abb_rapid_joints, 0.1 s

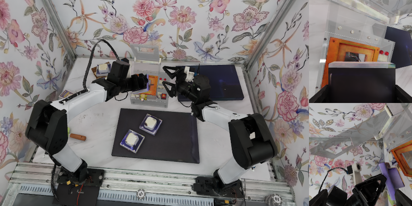R joints 24 94 50 43 -29 90, 402 -41 250, 61 79 -2, -2 -1 -100, 93. L joints -26 95 68 -13 5 -37, 418 86 177, 66 -41 -63, -6 -86 50, 87. Camera -149 -29 865, 55 4 -83, 7 -100 1
T_ROB_R: MoveAbsJ [23.6,93.6,49.7,42.8,-29.2,89.8], vmax, fine, tool0;
T_ROB_R: g_MoveTo 93.2;
T_ROB_L: MoveAbsJ [-25.8,94.7,68.3,-13.3,5.0,-36.7], vmax, fine, tool0;
T_ROB_L: g_MoveTo 87.1;

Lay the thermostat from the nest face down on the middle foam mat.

T_ROB_R: g_MoveTo 93.6;
T_ROB_L: MoveAbsJ [-20.7,90.8,65.7,-5.9,20.5,-44.3], vmax, fine, tool0;
T_ROB_L: g_MoveTo 69.6;
